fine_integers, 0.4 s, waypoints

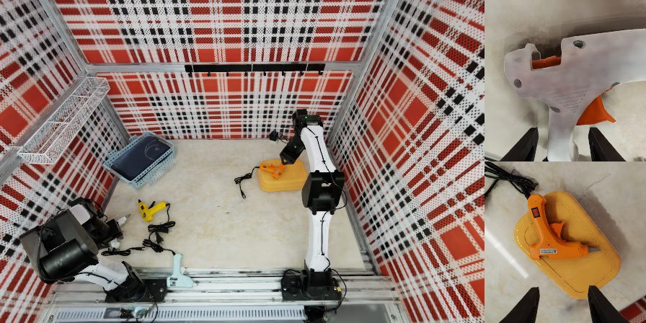R 474 -269 174, 18 17 -97, 81 -58 5, 49. L 176 451 22, 0 -1 -100, 60 -80 1, 48. Camera -126 -69 881, 64 0 -77, -1 -100 0
47432,-26916,17404,-27139,-13993,-3634,4876,17565,45123,2166,29725,9839,11,4784

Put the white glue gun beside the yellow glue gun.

47427,-26916,17411,-27130,-13999,-3606,4954,17059,44726,2752,29617,9917,-455,4926
